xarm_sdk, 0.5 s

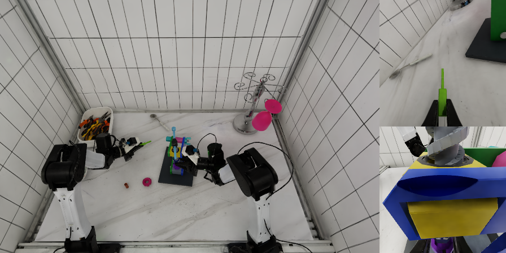R 348 -11 94, 22 96 -18, 97 -22 0, 28. L 467 190 52, 55 -76 -35, -82 -42 -39, 9. Camera -126 -65 893, 65 0 -76, 0 -100 -1
right.set_servo_cartesian([348.4, -11.0, 93.7, -179.7, -79.8, 76.9])
right.set_gripper_position(252)
left.set_servo_cartesian([466.6, 190.3, 52.1, -131.9, -58.5, -106.4])
left.set_gripper_position(83)

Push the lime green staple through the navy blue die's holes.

right.set_servo_cartesian([348.4, -11.1, 93.7, -179.5, -79.9, 76.6])
right.set_gripper_position(0)
left.set_servo_cartesian([432.4, 155.1, 93.7, -100.6, -37.1, -142.5])
left.set_gripper_position(0)
